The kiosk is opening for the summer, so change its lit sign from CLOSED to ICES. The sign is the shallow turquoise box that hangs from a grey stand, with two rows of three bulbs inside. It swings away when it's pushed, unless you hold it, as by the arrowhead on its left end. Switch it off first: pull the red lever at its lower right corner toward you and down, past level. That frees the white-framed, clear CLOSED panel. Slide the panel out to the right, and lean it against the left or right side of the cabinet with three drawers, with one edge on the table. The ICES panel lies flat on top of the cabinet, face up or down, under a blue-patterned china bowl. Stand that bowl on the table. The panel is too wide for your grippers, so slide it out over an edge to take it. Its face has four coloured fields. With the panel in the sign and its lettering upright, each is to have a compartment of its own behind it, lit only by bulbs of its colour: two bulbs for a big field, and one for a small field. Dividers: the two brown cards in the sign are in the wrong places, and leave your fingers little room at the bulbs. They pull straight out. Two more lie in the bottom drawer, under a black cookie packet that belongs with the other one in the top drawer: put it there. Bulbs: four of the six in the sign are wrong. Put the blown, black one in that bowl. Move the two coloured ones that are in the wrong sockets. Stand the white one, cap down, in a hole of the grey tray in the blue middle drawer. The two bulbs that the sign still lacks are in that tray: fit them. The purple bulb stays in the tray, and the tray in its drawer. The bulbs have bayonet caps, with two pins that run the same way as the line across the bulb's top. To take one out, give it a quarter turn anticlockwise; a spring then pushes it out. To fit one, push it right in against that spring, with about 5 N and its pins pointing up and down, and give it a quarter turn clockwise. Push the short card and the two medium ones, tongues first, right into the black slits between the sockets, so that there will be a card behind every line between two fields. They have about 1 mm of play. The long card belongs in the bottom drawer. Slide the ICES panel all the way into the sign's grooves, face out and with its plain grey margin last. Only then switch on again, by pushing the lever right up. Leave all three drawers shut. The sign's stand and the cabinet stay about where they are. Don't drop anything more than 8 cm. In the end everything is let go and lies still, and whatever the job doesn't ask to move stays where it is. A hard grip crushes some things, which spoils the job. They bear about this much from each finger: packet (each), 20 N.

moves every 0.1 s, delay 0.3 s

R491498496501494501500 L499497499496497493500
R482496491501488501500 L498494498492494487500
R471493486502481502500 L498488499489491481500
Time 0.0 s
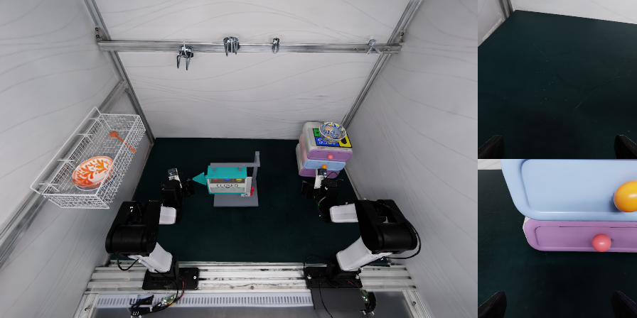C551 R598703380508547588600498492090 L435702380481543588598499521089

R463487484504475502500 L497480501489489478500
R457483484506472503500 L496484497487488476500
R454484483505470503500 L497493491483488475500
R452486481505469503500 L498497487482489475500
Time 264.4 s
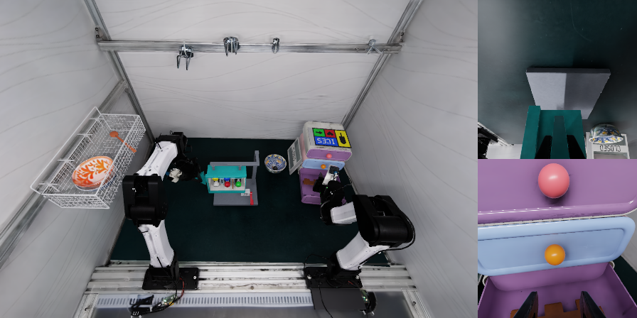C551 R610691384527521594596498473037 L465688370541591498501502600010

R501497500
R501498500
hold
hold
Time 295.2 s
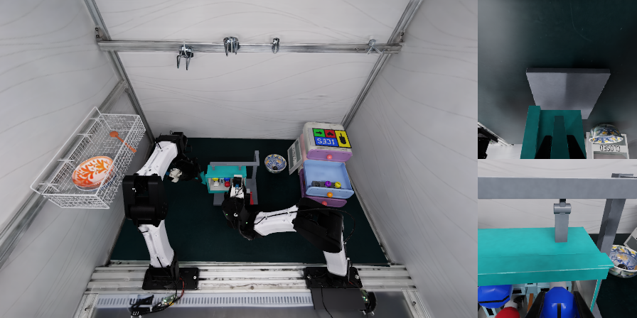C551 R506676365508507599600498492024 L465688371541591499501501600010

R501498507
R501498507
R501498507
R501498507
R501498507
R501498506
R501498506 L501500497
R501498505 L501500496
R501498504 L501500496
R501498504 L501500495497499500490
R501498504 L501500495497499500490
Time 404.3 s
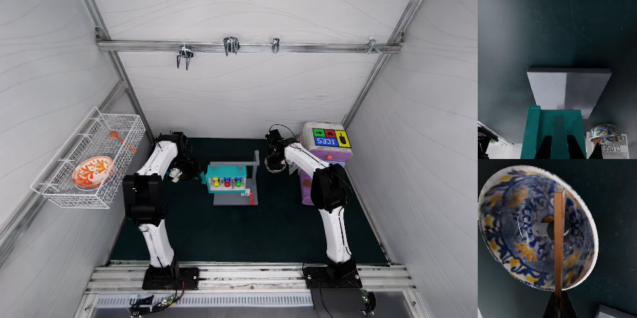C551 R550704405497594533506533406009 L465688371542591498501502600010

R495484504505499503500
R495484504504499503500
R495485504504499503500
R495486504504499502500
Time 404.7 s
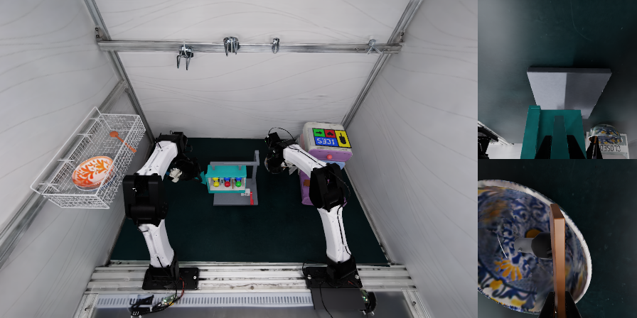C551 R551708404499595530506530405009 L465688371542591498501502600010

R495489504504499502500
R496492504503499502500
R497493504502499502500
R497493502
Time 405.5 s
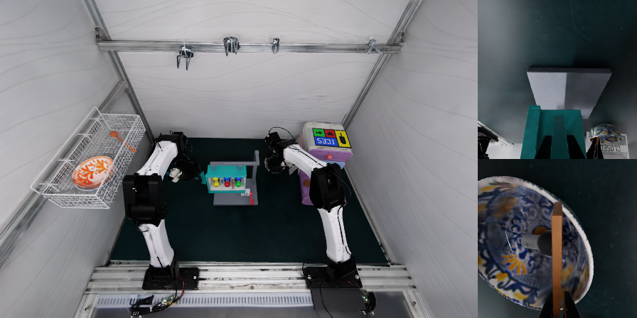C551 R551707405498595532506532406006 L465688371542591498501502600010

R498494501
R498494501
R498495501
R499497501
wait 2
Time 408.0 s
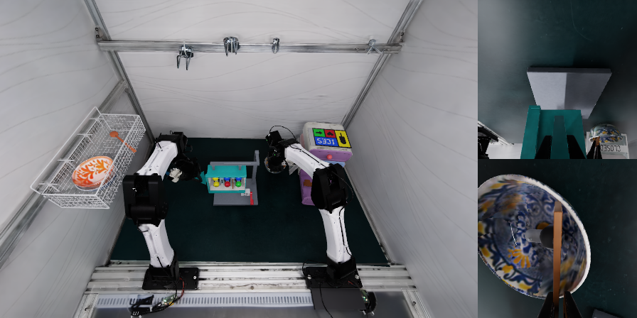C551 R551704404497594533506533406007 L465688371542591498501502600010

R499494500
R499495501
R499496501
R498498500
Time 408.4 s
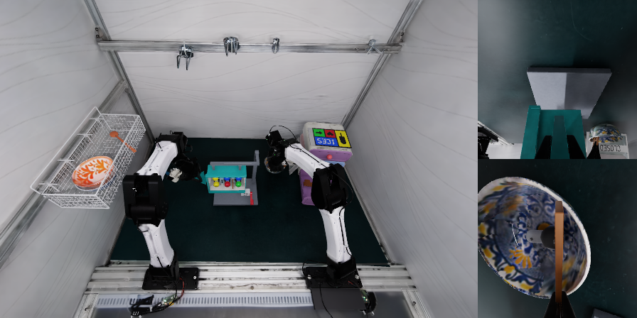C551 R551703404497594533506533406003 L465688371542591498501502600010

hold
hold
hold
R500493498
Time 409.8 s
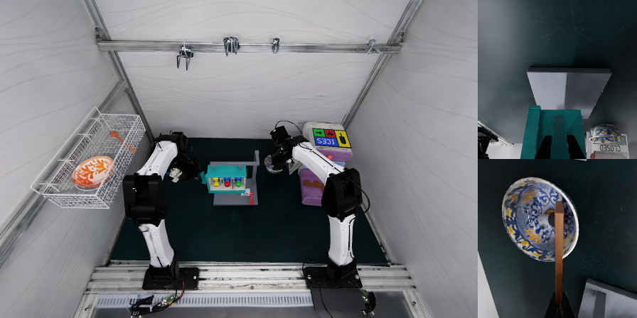C551 R552689395494592539507540409003 L465688371542591498501502600010

R498495488519499501498
R496486486522498502498
R495481486526498503498
R498489486520499502498
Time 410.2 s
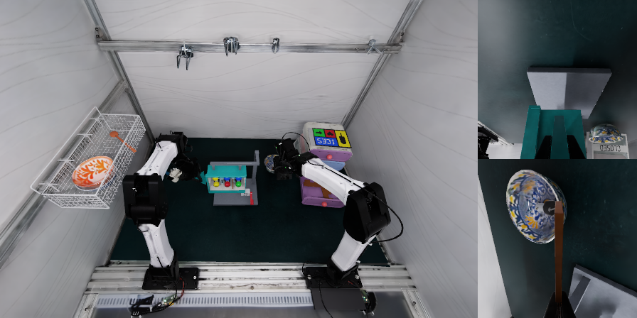C551 R552685383489583555509556418003 L465688371542591498501502600010

R497484484522498503498
R497480485525499504498
R498489485520499502498
R498484482522499503498
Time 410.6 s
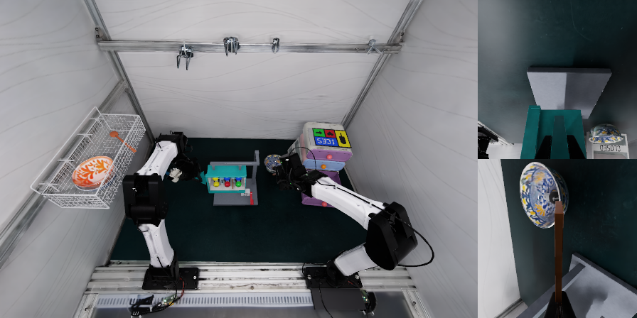C551 R551680376485572568510569429003 L465688371542591498501502600010

R497480482525499504498
R499488484519500502498
R496485484520500503498
R493482485521501503498
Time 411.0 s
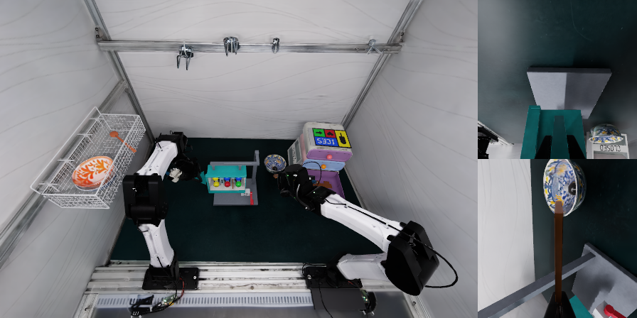C551 R551675368480557580509582444003 L465688371542591498501502600010

R488488478521501503498
R486488479520502503498
R478489484518504504498
R472493487516506503498
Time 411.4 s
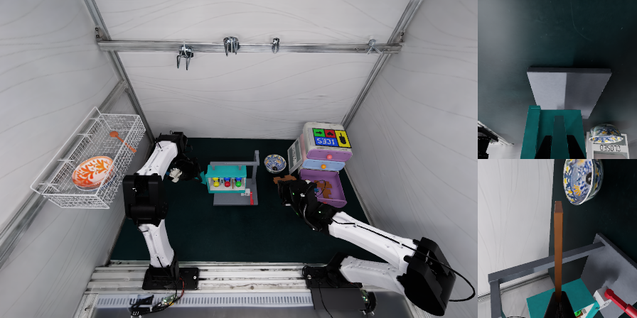C551 R548671359475541588509591460003 L465688371542591498501502600010

R477497493512507503498
R476504498508509502498
R474506502506510502498
R463507501504509502498
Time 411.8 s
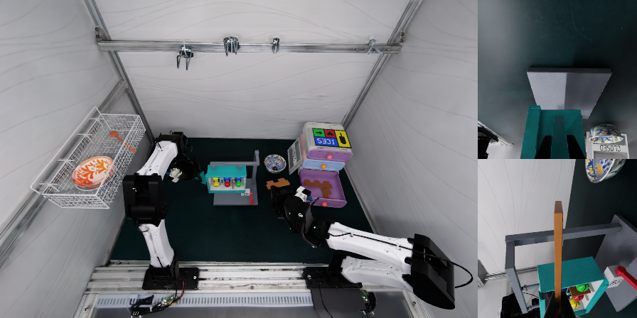C551 R539668352471527592508596475003 L465688371542591498501502600010

R458505501503508504498
R459504502503509506498
R460507501502509505498
R474509501502508504498
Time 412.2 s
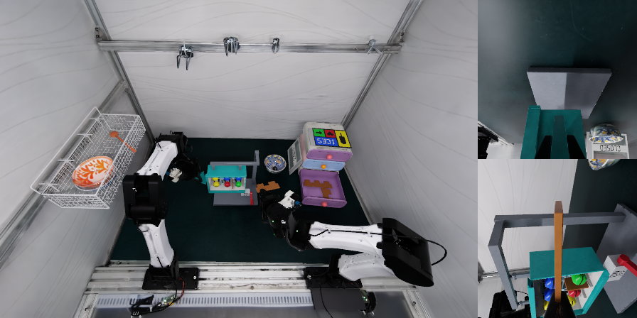C551 R528672351476524594510597478003 L465688371542591498501502600010

R474511500501508503498
R471514500501508502498
R460517499500507501498
R460522497500507499498
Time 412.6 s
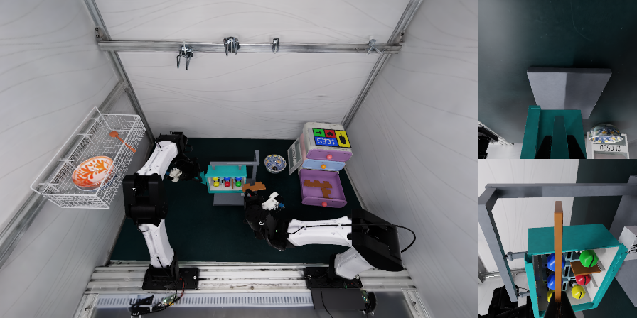C551 R515672351479522595505598479003 L465688371542591498501502600010

R468524497499507498498
R475523498499507497498
R486521499499506497498
R490521501500505496498
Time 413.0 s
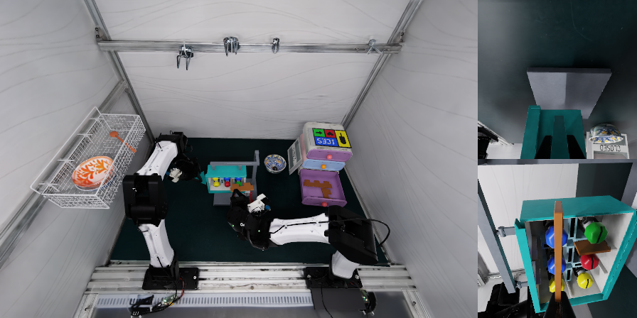C551 R502672351483520596500598479003 L465688371542591498501502600010

R491522503500504496498
R489523504500504496498
R492522502500503496498
R496521504500503496498
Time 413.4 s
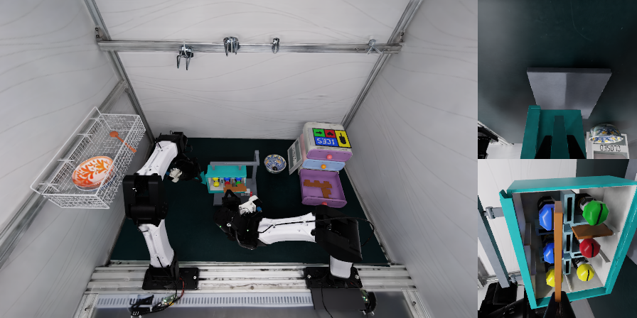C551 R496673351486521597499598479003 L465688371542591498501502600010

R499520506500503496498
R499520508500502496498
R499520509500502496498
R499521511500502496498
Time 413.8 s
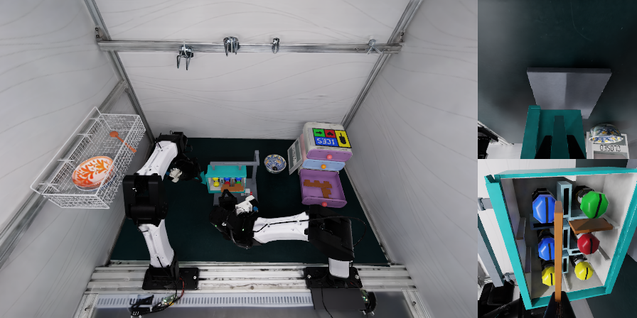C551 R494675352487521597499598479003 L465688371542591498501502600010

R498519510500502497498
R497519507
R497518503
R497517502
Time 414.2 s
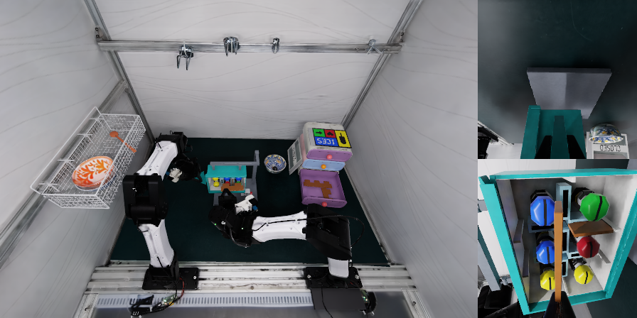C551 R494676354488521597500598479003 L465688371542591498501502600010

R497517502
R497518502
R498516502
R499509501
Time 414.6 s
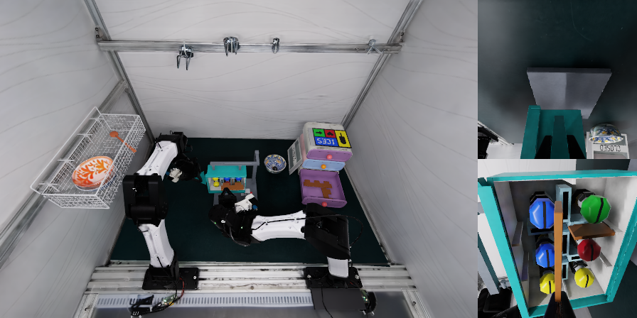C551 R494676355489520597499598479003 L465688371542591498501502600010

hold
hold
hold
hold
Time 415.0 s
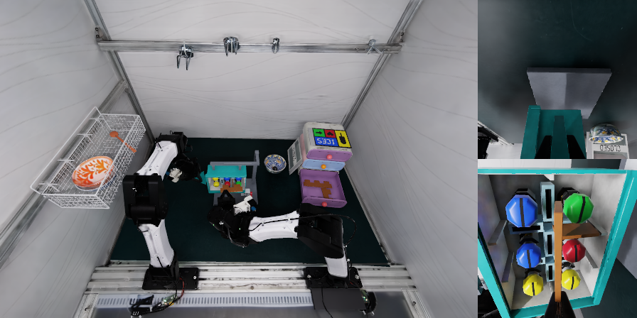C551 R493680355489521597502598479003 L465688371542591498501502600010

hold
R500498502
R500497503500499500498
R500497506
R499498508
R498499505500497500498
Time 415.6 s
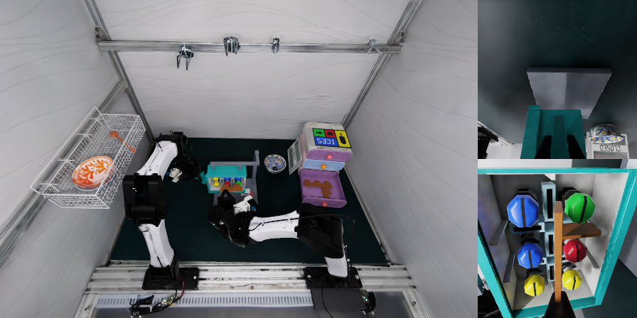C551 R493680355489521597502598479003 L465688371542591498501502600010

R497499505499497500498
R496500505499496500498
R497501504499497500498
R498501505499497500498
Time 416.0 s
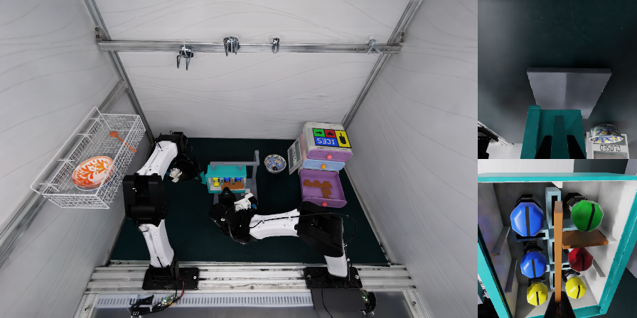C551 R494679358489521597502598479003 L465688371542591498501502600010

R498502505498497500498
R498502503498497500498
R498501501
R498501499
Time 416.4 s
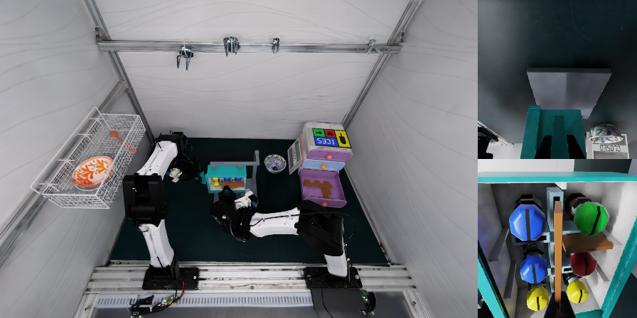C551 R494679360488521597502598479003 L465688371542591498501502600010

R497501498
R498501498
R498500498
hold
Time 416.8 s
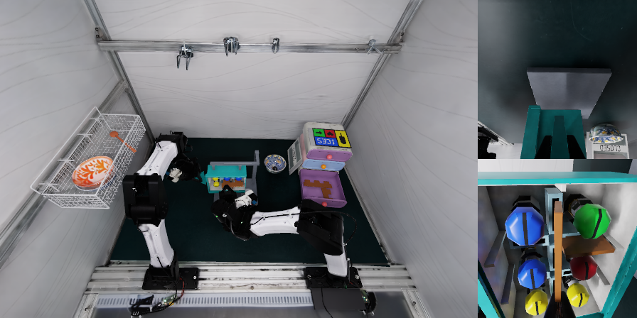C551 R494680361487522597502598478003 L465688371542591498501502600010

hold
hold
hold
hold
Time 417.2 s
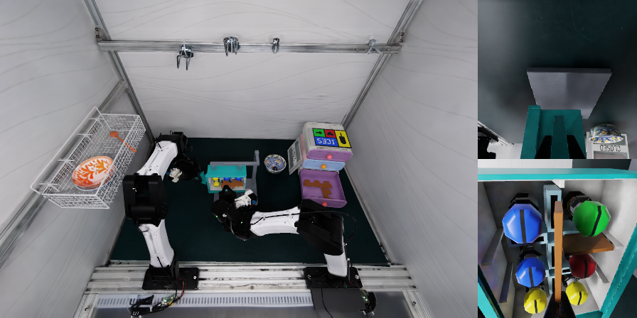C551 R493680360486523596503597477003 L465688371542591498501502600010

R501498500
R501498500
R500498501
R499498501
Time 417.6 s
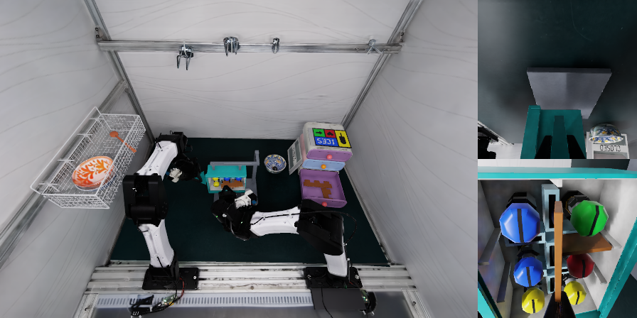C551 R493681360486523596503597477003 L465688371542591498501502600010

R499498502500499501498
R498498503
R498498504500498501498
R499497506
R500497507
R500497507
R499496505
R499496503
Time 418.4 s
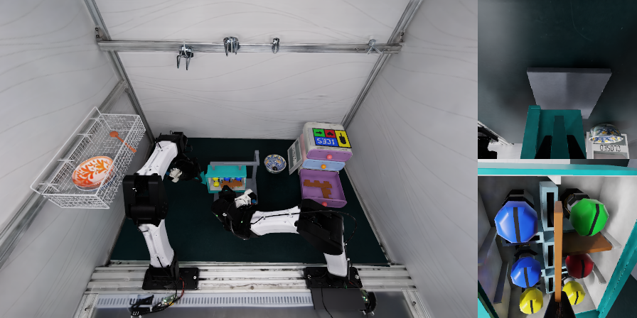C551 R493681361485524596504597476003 L465688371542591498501502600010

R499495503
R499493504502499502498
R499492504503500502498
R499490504503500502498
R499488504504500502498
R499487504505500503498
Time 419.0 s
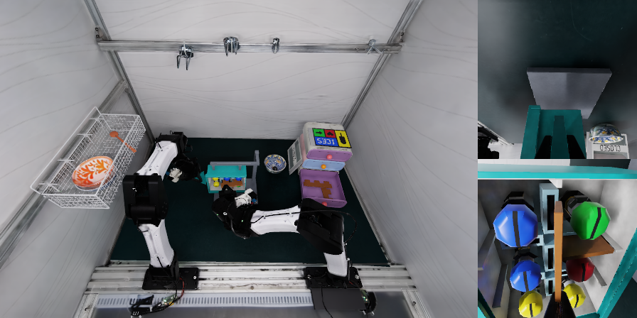C551 R493681362485524596505597476003 L465688371542591498501502600010

R499486504505501503498
R500485504505501504498
R502490504503502503498
R504492505503503503498
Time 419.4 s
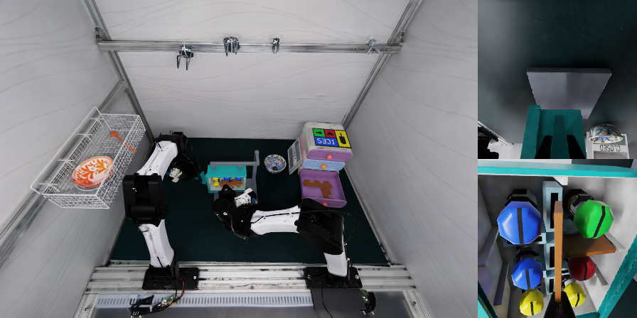C551 R492680362484523596506597477003 L465688371542591498501502600010

R507493505502504502498
R510495506502506502498
R512496507502507502498
R515497508502508502498
R517498508501509502498
R519499508501510501498
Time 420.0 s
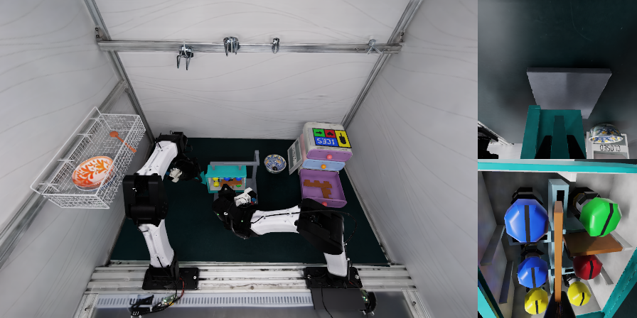C551 R492680362484522596505597478003 L465688371542591498501502600010

R517499507501509501498
R513498506501507501498
R510498506501505501498
R509498506501504501498
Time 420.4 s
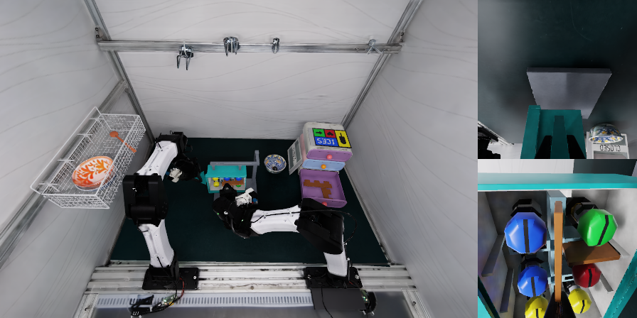C551 R494680363487522597503597478003 L465688371542591498501502600010

R507497506501503501498
R506497506
R505498507501501501498
R505497507
R505498506
R505498504
R505498504
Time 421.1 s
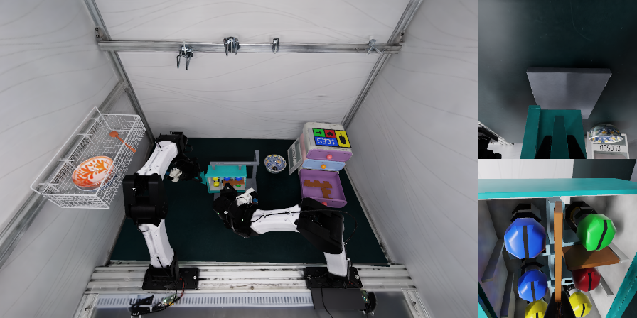C551 R495680363488522597502597478003 L465688371542591498501502600010

R505498504
R505498503
R505498503
R505498503
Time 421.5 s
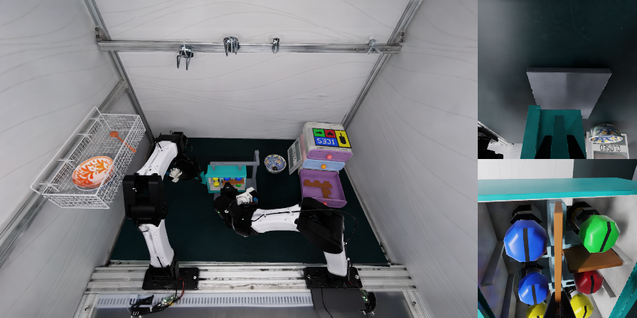C551 R495680364487522597502597478003 L465688371542591498501502600010

R504498502
R504498502
R504498502
R504499502
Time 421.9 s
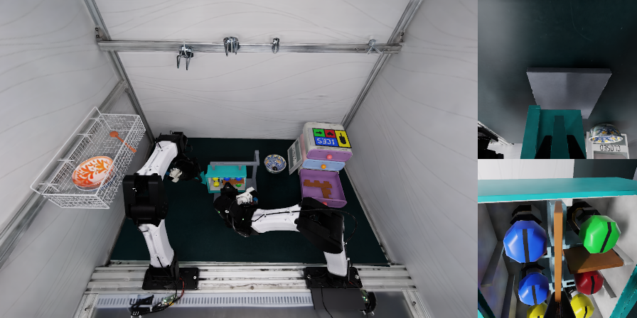C551 R495680364487522597501598478003 L465688371542591498501502600010

R504499502
R504498502
R504499502
R504499502
R504499502
R504499502
R504499502
R503499502
R503499502
R503499501502501499498
R503499500503499500498
R503500500505498500498
R503500500505498500498
R503500500506498501498
R503500500506498501498
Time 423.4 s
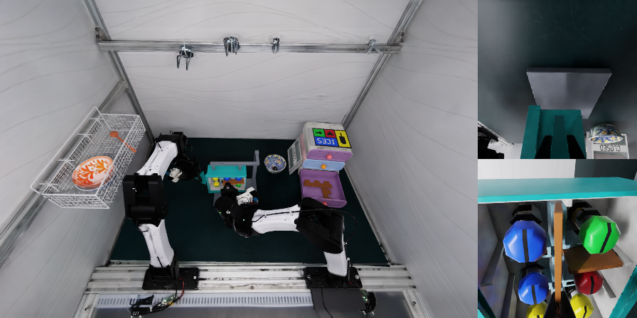C551 R495680364486520597502598480003 L465688371542591498501502600010

R503500500507499501498
R502500501507500501498
R501500502508502502498
R500500503509503504498
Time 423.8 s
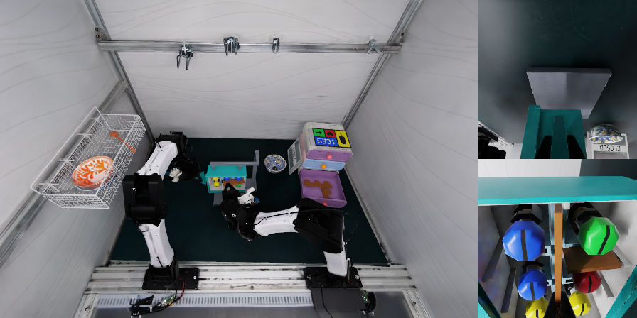C551 R495680363481516597503599484003 L465688371542591498501502600010

R500500503509503505498
R499500502510503506498 L499500498
R499499501508503507498 L498500496
R499499502506504508498 L498500495497498500490
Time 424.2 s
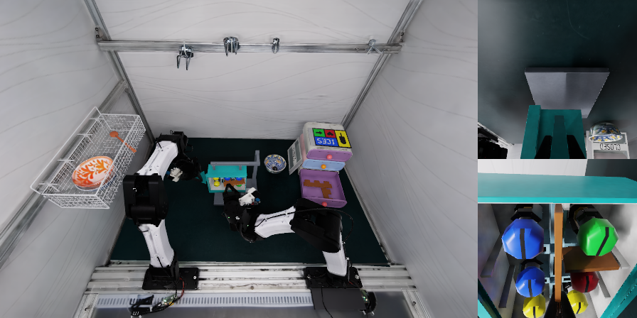C551 R496681363480512597505599489003 L465688371542591499502500600010

R498498501504504509498 L498500493496498500490
R497497502503505509498 L499500493496498500490
R497498502503505507498 L499500493496498500490
R497499502503505505498 L499500493496498500490
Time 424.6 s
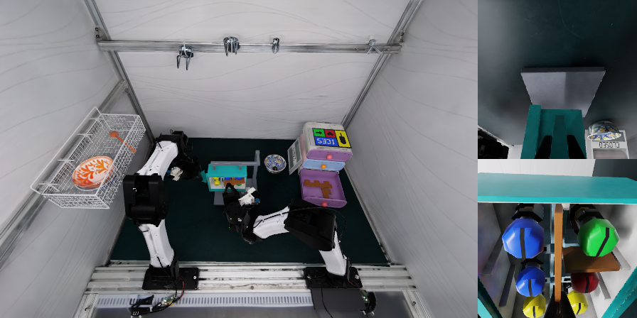C551 R496681364481506598505600494003 L466688373542591501502498600010

R497500503502505503498 L499500493496498500490
R497502503502505501498 L499500493496498501490
R497501503502505502498 L499500493496498500490
R496500504502505504498 L499500494497499500490
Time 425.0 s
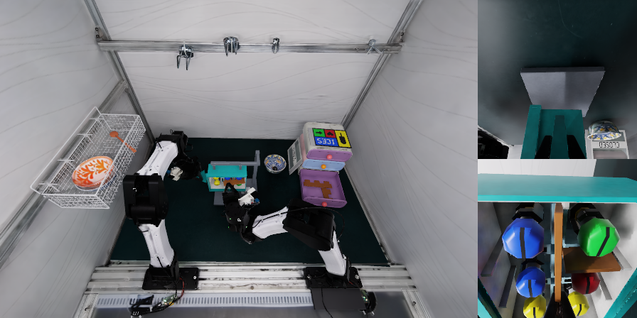C551 R496681364482506598505600495003 L466688373542591501502498600010

R496499505502505505498 L499500495497499501490
R496498507502506506498 L500500495
R496498506502505506498 L499500496
R496498505502503505498
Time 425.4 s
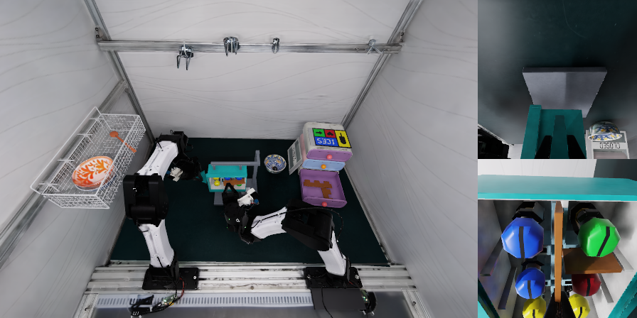C551 R496681364485505599504600495003 L466688372542591500502500600010

R496498504501502504498 L499500504
R496498504501502504498 L499500506504502500490
R496499504501502504498 L499500506504502500490
R496499503501501503498 L499500506504502500490
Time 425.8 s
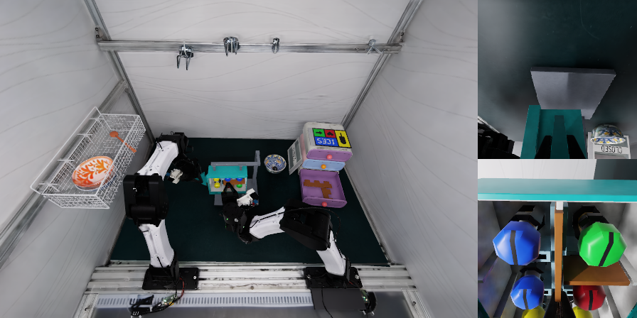C551 R496681365487505599502600495003 L466688369542591495500505600010

R497499502 L499500506504502500490
R497499500 L499500506504501500490
R497499500 L499500505504501500490
R497499500 L499500505504501500490
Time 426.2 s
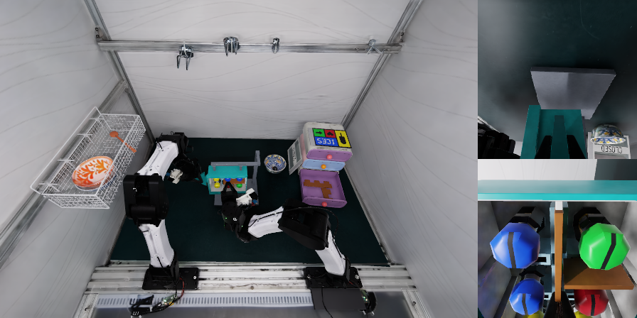C551 R495681366490504599501600496003 L466688369542591496500505600010

R497499499 L499500505503501500490
R497499499 L499500505503501500490
R497499499 L499500504
R497499499 L500500504
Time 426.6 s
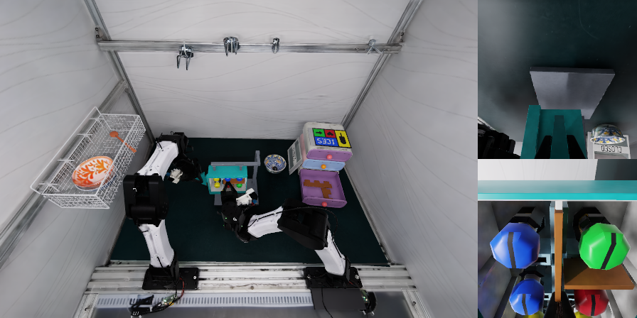C551 R495681366490504599501600496003 L466688369542591496500504600010

R497499499 L500500503
R497499498 L499500503
R497499498 L500500503
R498499498 L500500503
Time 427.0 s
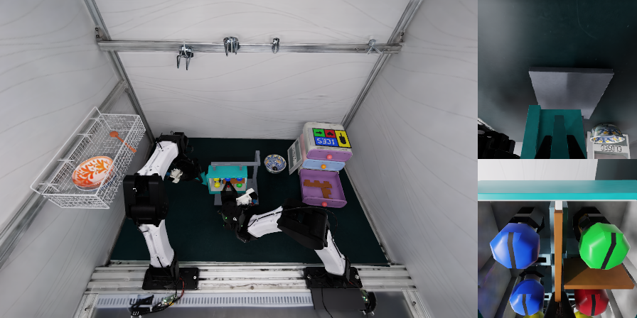C551 R495681366490504599501600496003 L466688370542591497500504600010

R498499498 L500500502
R498499498 L500500502
R498499498
R498499498
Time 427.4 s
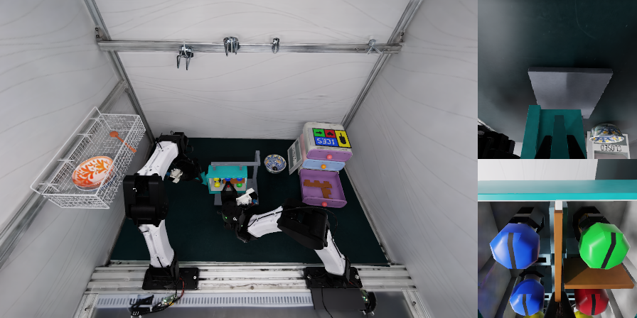C551 R495681366490504599500600496003 L466688370542591497500503600010

R498499498
R497499500501500500498
R497499502
R496499504500502500498
R495499505500502499498
R495500507500503499498
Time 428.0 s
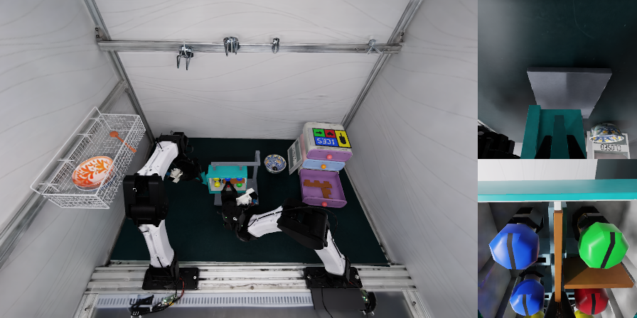C551 R495681366490504599500600496003 L466688370542591498501502600010

R495500507 L500500497
R495500505 L500500496
R496500504 L500500495497499501490
R496500504 L500500495497499501490
